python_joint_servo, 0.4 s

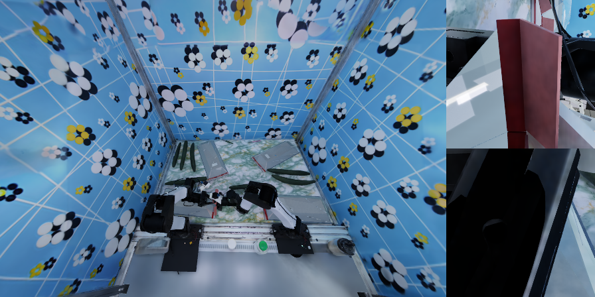R joints 65 134 48 73 -20 -4, 168 177 24, 9 98 -19, 100 -9 -1, 19. L joints -3 79 24 -37 71 3, 145 136 87, -9 -94 -33, -4 -33 94, 1. Camera -135 45 915, 65 3 -76, 1 -100 -4
right.servo_j([1.126, 2.338, 0.843, 1.280, -0.356, -0.067])
right.gripper.move(0.019)
left.servo_j([-0.058, 1.373, 0.425, -0.642, 1.237, 0.051])
left.gripper.move(0.001)

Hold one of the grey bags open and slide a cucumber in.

right.servo_j([1.134, 2.347, 0.859, 1.320, -0.328, -0.068])
right.gripper.move(0.016)
left.gripper.move(0.000)
